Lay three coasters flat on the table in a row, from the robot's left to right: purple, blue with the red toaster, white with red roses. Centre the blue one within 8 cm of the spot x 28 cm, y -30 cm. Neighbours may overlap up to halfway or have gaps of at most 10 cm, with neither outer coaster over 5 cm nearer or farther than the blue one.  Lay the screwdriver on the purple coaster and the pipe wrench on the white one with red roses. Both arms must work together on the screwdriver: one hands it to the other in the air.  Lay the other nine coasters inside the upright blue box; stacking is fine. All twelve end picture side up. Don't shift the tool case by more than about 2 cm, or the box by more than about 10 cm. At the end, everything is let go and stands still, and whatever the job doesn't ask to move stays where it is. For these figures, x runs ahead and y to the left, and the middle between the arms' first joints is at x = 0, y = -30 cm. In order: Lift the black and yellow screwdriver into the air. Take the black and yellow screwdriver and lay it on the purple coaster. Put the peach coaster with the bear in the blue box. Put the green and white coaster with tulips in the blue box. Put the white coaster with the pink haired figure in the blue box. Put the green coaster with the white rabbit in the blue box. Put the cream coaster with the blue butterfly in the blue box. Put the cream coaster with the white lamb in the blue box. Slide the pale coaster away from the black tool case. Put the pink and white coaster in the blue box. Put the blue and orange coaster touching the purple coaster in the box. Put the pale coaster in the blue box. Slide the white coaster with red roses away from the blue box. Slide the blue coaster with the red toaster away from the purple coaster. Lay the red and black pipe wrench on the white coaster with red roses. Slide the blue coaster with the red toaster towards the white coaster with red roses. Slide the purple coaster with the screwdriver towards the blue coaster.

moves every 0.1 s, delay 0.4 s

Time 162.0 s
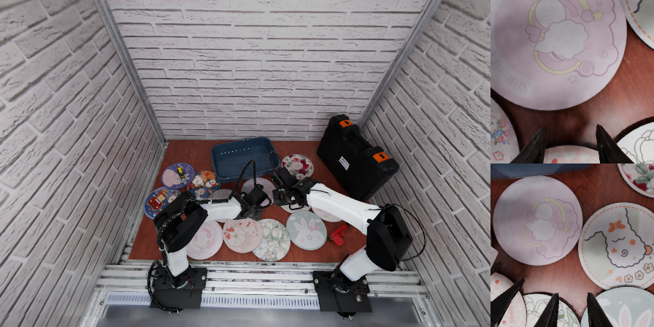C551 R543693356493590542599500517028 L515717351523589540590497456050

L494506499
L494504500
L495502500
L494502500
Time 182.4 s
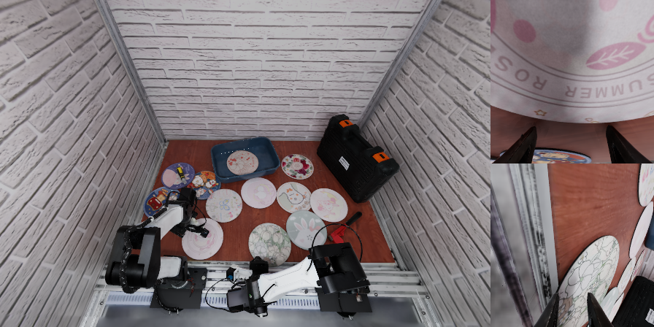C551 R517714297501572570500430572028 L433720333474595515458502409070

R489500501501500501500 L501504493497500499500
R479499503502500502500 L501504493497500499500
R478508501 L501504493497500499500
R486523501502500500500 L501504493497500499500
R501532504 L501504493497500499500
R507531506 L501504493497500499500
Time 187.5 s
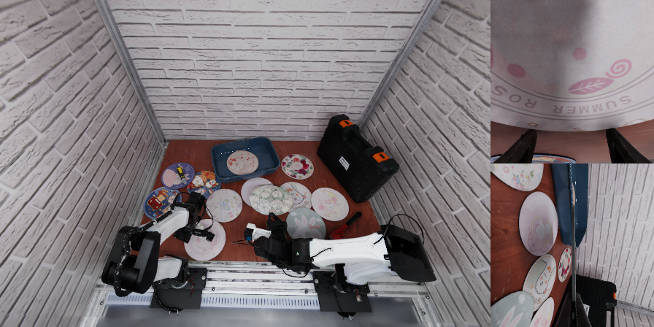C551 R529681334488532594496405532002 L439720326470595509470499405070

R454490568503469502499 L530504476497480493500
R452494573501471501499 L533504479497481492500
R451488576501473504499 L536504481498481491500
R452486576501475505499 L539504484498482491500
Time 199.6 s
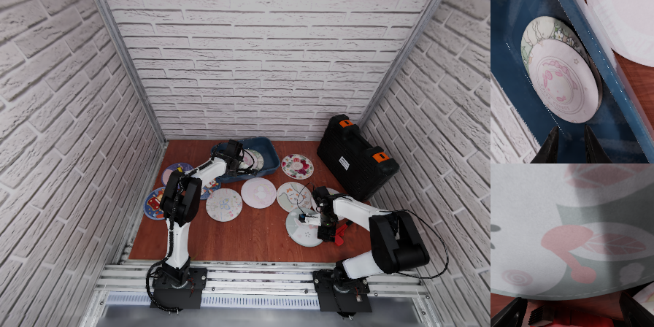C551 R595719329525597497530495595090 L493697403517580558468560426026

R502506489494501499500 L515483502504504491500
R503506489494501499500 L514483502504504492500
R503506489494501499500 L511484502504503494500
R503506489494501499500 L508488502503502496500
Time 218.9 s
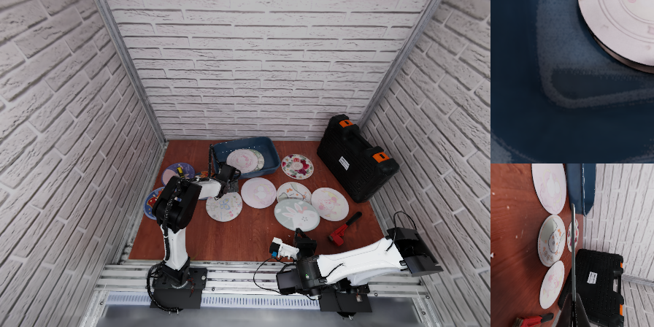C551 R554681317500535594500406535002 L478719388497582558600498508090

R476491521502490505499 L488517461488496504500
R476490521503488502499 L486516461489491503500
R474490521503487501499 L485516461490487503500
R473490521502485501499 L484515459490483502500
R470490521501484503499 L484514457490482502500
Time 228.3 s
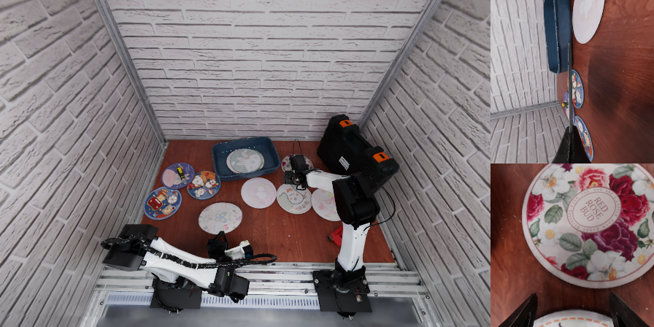C551 R568717398506583556600499491070 L481683316502538593505592462002

R500512498 L501499503502500502499
R501511498 L501499503
R501507498 L501499502
R501505498
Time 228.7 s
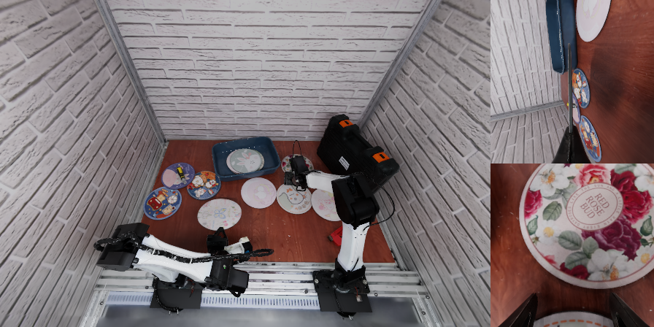C551 R568718398506583556600499490070 L481682317502537593501593463002

R501505497
R502505497
R502505497
R502505497
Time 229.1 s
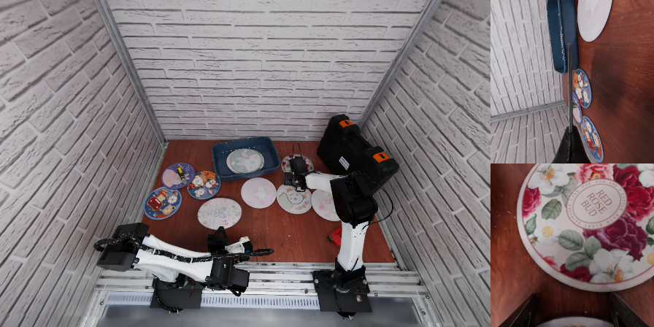C551 R568719398505582556599500490070 L481682317501536593500593464002

R503511485493500498500 L509498507501503498499
R505518473488500497500 L518495514501506496499
R505517469489501497500 L519492520501508495499
R506516465490503497500 L518491522502510496499
R508515459490506497500 L517491523502511499499
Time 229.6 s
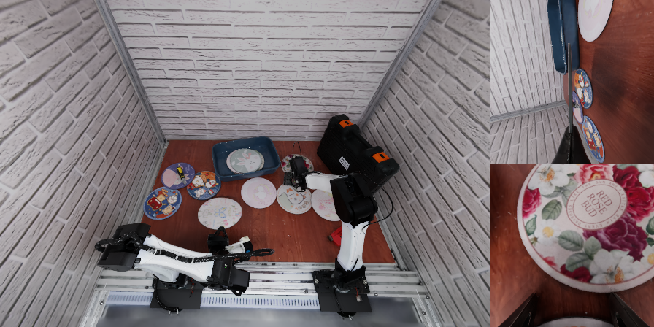C551 R568719398505582556599501490070 L482682318501535594499594465002

R511515455489508497500 L518491524502512501499
R509514451489510497500 L522492523501514501499
R508514449488510497500 L525492522501517499499
R506513446488510497500 L530489526502521498499
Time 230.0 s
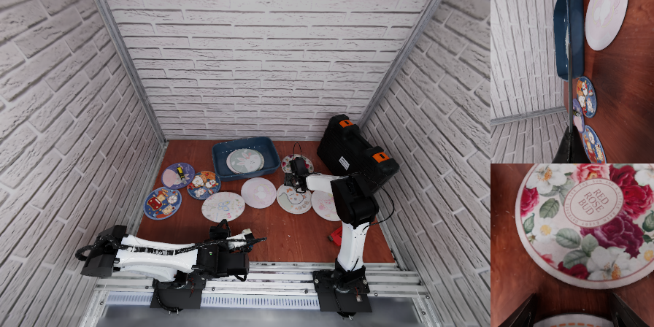C551 R569719396507582557599501487070 L484679326506533594504594466002

R505513444488510497500 L534485531504524496499
R503512442489509497500 L537480541506526495499
R502511443489508498500 L540476548508528495499
R501511443489507498500 L539480559507526496499
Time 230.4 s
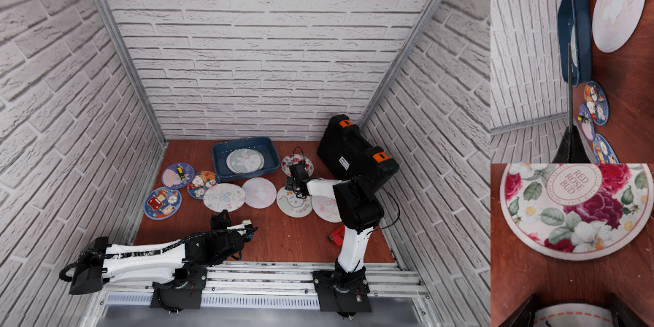C551 R570719389512582557598501478070 L485677335510533594499594467002

R500510444489506498500 L539481566507525496499
R498510444489505498500 L540480573506523495499
R496510444489505498500 L539478576506521493499
R495510444489503498500 L538481575505519494499
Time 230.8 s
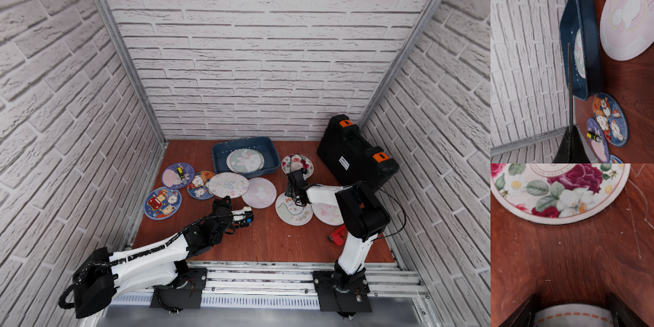C551 R570719378517582555595500469070 L486678352518535592492594466002

R495510444489502498500 L536486574503518495499
R494509444488501499500 L533491571502517496499
R494509444486500499500 L530495570500515497499
R493509445485499500500 L527509556495513499499
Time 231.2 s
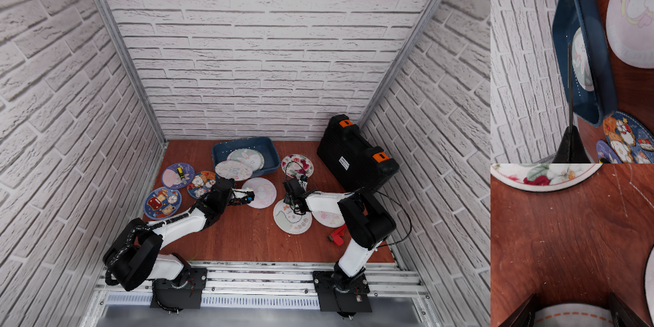C551 R567719368520582554594500465070 L490682378523541588487591461002

R493509446485498500500 L525522544490511501499
R493508447485497500500 L522535525485509503499
R493508448486496500500 L519543514481508504499
R493507449486495500500 L513543498478507505514
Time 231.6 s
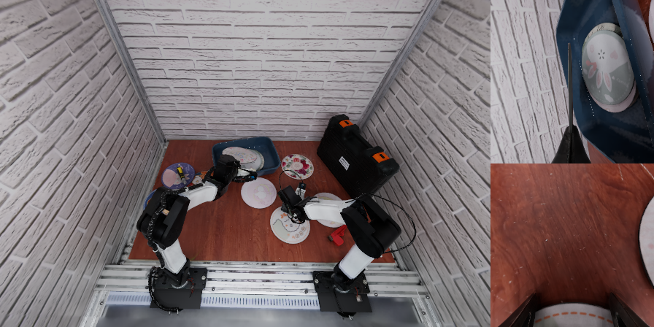C551 R563719357519584552593500464070 L495683404528544585484590459002

R494507450486495500500 L508541488477506505509
R496506457487497499500 L505536481475506506517
R499505463489498499500 L504535479473506506509
R502499473491499498500 L506520483478505503506
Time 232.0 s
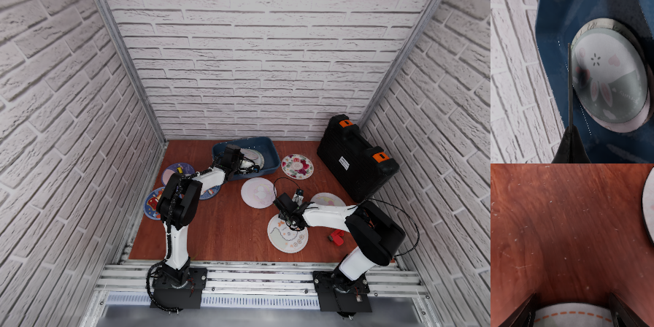C551 R558719348516586549595500467070 L498695412526559576477580445004

R504494479493498498500 L507508485483505501500
R507489481493498497500 L507488485492505497506
R508484482493498496500 L508472487500505493506
R506471487495497496500 L508468487503505492500
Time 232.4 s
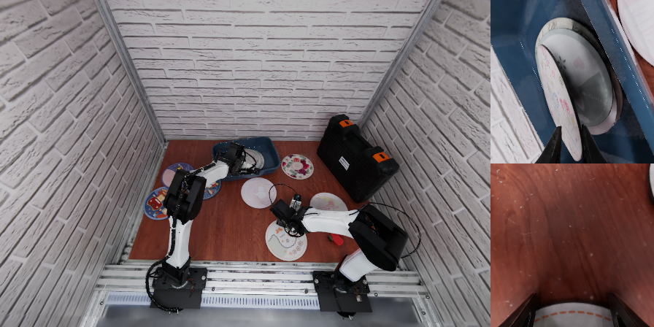C551 R556719342515588546595500469070 L497702409519577561470564429021

R501458494498497498500 L509460488506505491500
R492459493500487498460 L511466492505505491500
R487467488501478496460 L511480493503505492500
R484478471497460489476 L512492493501505493500
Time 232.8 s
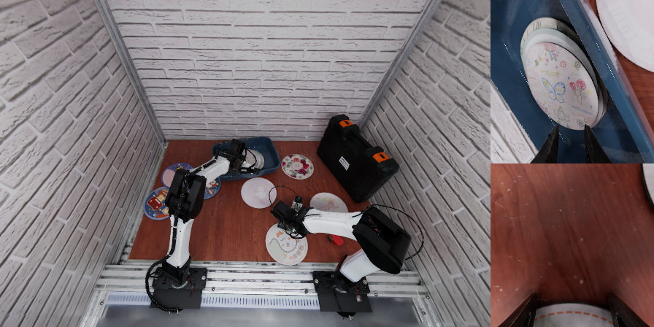C551 R558719337517590539595495469070 L496700406517581557468559426026

R482481459495448483500 L512496493500505493500
R482480455496441479500 L512494495500505493500
R484480455498439477500 L512491496501505493500
R486483459505442472500 L511491497501504494500
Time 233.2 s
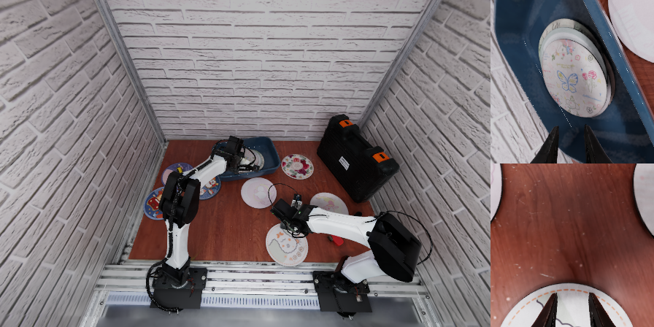C551 R555711334513591540599492485029 L495693406518578560469563428026

R487485464513444468500 L509491498502503495500
R484488466519446466500 L507493500502502496500
R482491468523449465500 L504497500
R479495468523453469500 L502500500
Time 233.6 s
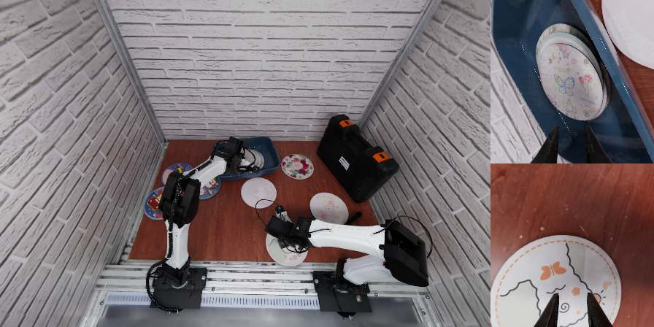C551 R546708318506591541586475544028 L497693404522578559469563428026

R475498468521456473500
R482500477515468481500
R487501485511478487500
R492495495507488494500
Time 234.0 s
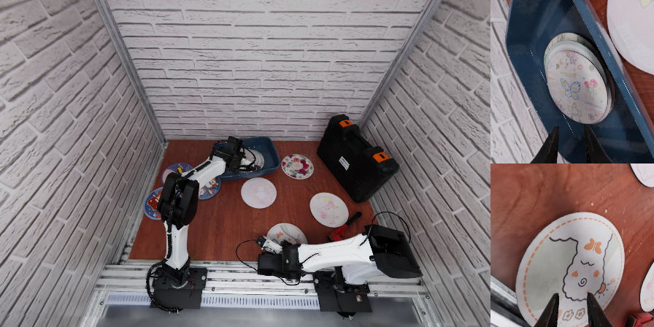C551 R540711303506581558536444575028 L498691404526576560470565430026

R491490500505492498500
R491487501504494501500
R491486501504495502500
R492486501504496502500
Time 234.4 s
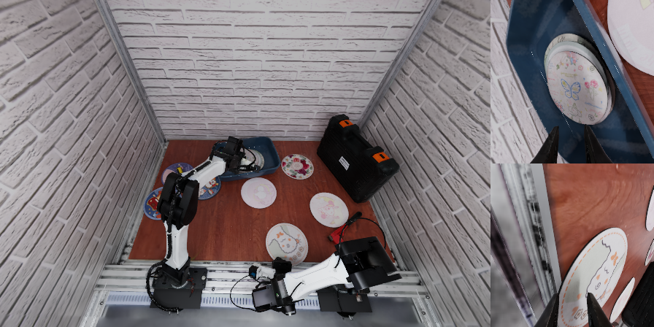C551 R538716296505575566504433575028 L498691404526576560470565430026

R492486501504496502500
R493487500503497502500
R496490501
R499493501
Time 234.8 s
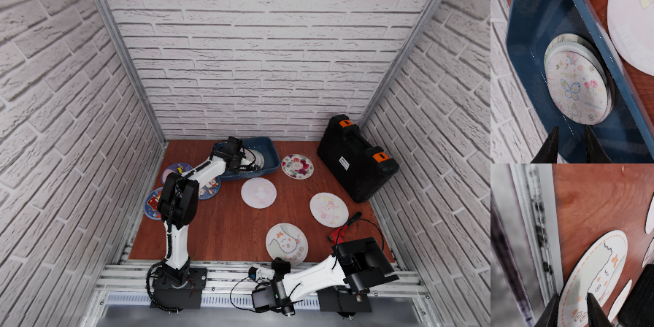C551 R537716296504574567501433574028 L498691404526576560470565430026

R501496501
R502499500
hold
hold
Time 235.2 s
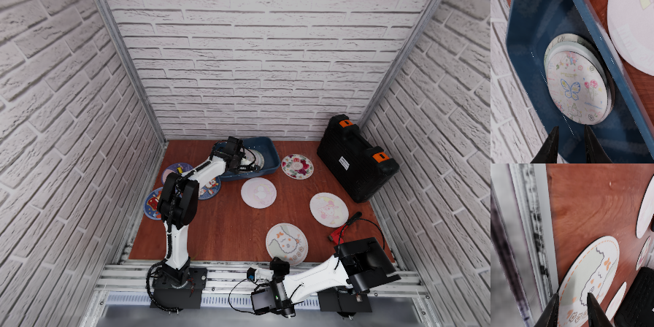C551 R535713296500572569501431572028 L498691404526576560470565430026

hold
R490502500500500501500 L495500488492500497540
R480504501501500503500 L491499476484500493540
R480513499501500503500 L474495461473496485524
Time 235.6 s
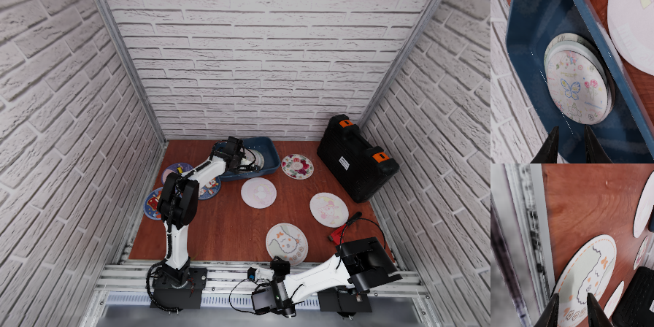C551 R535713297501572570500430572028 L498691404526576560470565430026

R485524499 L459486453466492478500
R497527501 L446483450462487474500
R503526504 L443484448460485472500
R521521505500502500500 L448492452461485472500
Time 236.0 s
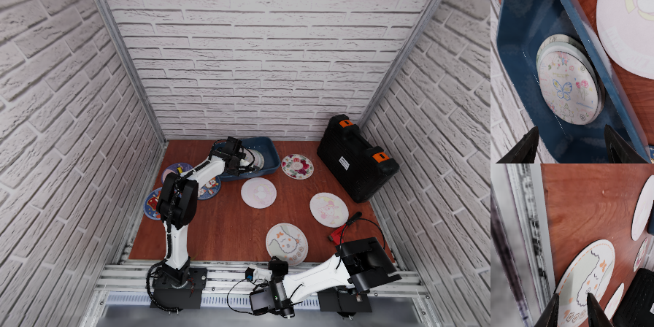C551 R531712296498572570502430572028 L495693400528582551474557422067

R536518505 L453498456462485472500
R542514505 L461505465469488477500
R540511502498501501500 L466513475476491482500
R535511502497502501500 L479518481483496488500
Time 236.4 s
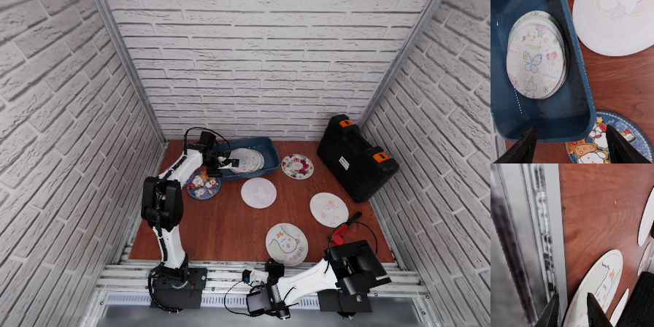C551 R532718296498571570502430571028 L472690389539588528502530405069

R533510505497502500500 L488515486490500493500
R525506503499503499491 L499508490495503495500
R519501501502503498491 L504506492496503495500
R514489500507503497477 L506506492496503495500
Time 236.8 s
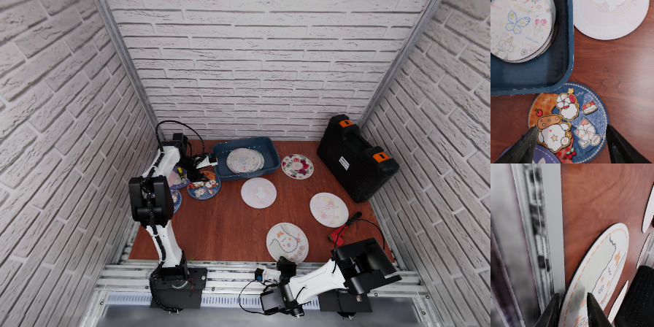C551 R545720299499569572499428569027 L455691383549586516522506403069

R515477502511503496481 L507505492496503495500
R512463507517502496490 L507505492496503495500
R511457508520502496492 L507504493496503495500
R508450512521501497493 L506505494496503496500
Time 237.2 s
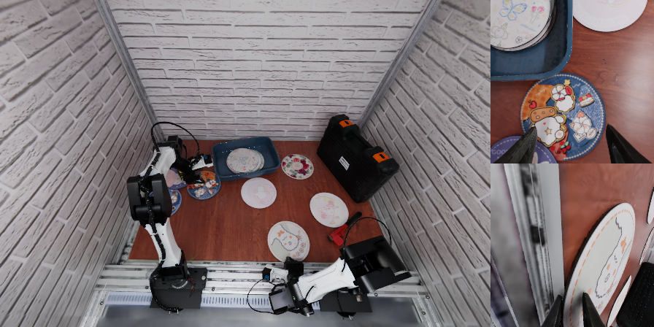C551 R550720298499569572499428569011 L453692382549586516522505403069

R505444515522500497495 L504505495496502497500
R502442525521499498500 L502504497497501498500
R500440532520498499500
R500445540516499501500 L500498501
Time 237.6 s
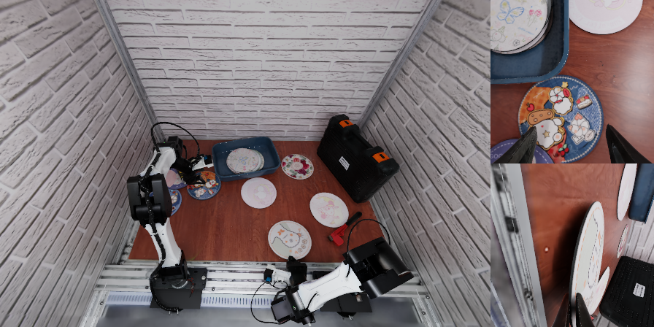C551 R550707299499556583497417556005 L455692381552584514520503402069

R501450544514501499500 L499498502
R503464536510501498500 L499498503
R504476526506501496499 L499498503
R501489514504499496499 L499498503
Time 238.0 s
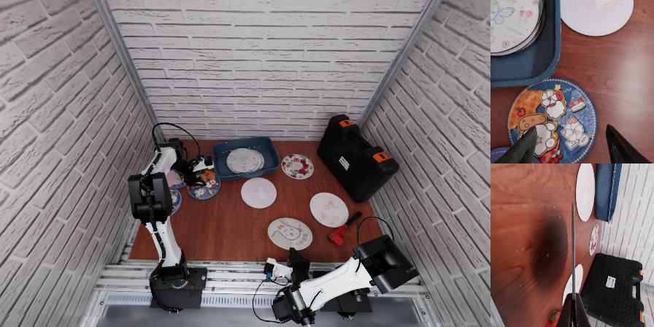C551 R549691307498542591501409542002 L455694380554584510519500402069

R498496507502499497499 L499499502
R497499504
R498500503
R499500503
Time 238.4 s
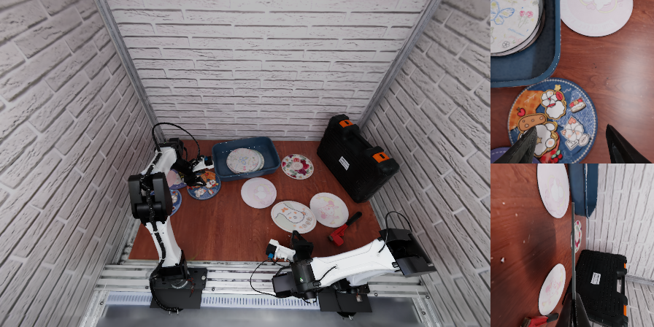C551 R551682316500536593502407536002 L455694380554584510519500402069

R499500503
R499500503
R499500502
hold
